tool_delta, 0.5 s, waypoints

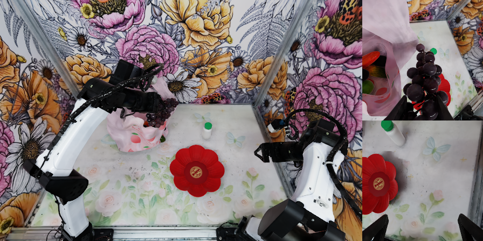R 339 574 324, -24 85 46, 97 18 18, 94. L -81 449 448, 53 71 47, 85 -39 -36, 39. Camera 797, 0 76 64, 100 0 0

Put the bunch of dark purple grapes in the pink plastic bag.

R500500500 L533441506510512472461
